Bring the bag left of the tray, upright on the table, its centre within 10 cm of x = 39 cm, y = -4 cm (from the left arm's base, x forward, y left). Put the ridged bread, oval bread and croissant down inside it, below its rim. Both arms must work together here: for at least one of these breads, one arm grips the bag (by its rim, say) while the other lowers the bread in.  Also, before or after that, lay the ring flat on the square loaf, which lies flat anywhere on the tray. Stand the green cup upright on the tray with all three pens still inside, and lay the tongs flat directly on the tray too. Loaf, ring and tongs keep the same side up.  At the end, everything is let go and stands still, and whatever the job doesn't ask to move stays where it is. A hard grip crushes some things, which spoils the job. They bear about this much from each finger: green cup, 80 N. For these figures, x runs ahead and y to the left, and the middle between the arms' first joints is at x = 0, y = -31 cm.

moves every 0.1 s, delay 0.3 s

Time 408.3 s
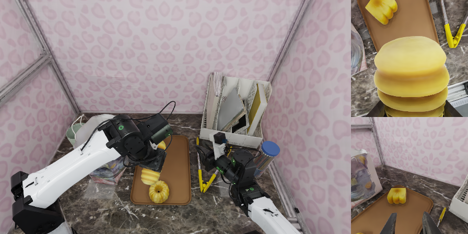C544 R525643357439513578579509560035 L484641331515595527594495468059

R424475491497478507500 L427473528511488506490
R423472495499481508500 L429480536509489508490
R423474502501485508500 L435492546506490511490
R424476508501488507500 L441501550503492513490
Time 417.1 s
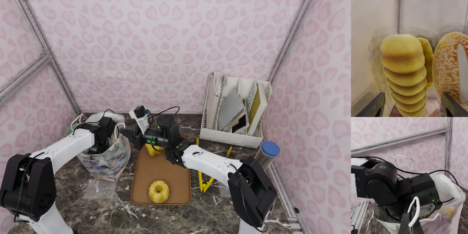C544 R448628360403505524524523594005 L421685362483597518598519494076

L509422486502502494500
L510425478505501496500
L512425474509500498500
L512424472512500499500
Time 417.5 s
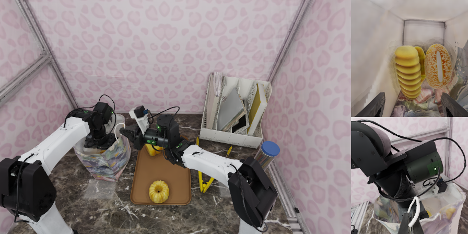C544 R448628360403505524524523594005 L424668366486596523599515495076

L509423474515498500500
R499502499 L509430477515498498500
R499502499 L505441479512497499500
L497465483506496500500
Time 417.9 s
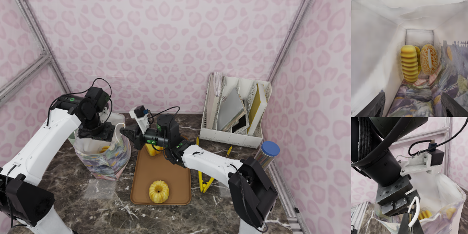C544 R448627360403504524524522594005 L428642364488593534599514494076

L494483488502496501500
L494498491499497501500
L496499494
L497498496
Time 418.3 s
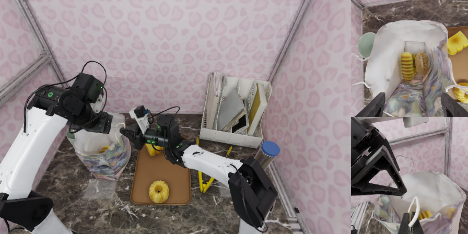C544 R448627360403504524524522594005 L431625360491588547599512495076

L497498496
L497498497
L498498497
L498498498
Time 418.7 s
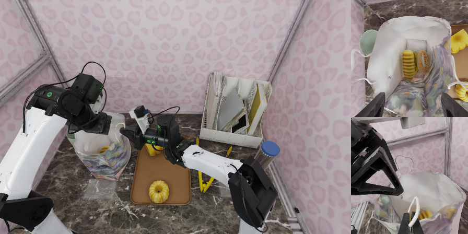C544 R448627360403504524524522594005 L430625359490588546599514496076

L499498498
L499498498
L499498499
hold
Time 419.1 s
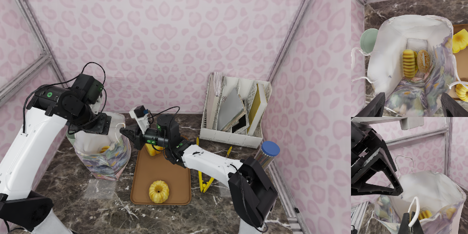C544 R448627360403504524524522594005 L430625359489588545599514498076

hold
hold
R500501500500500499540
R500501500500500499540
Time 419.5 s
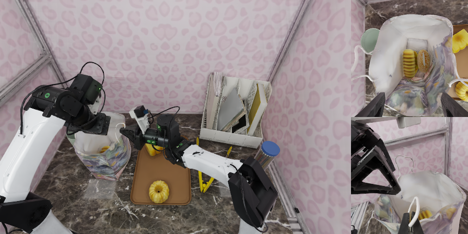C544 R448627360403504524524522594005 L430624358489588546599513498076

R514495495500499501540
R529476490503499506540
R546467482504499506540
R557455476505499507522
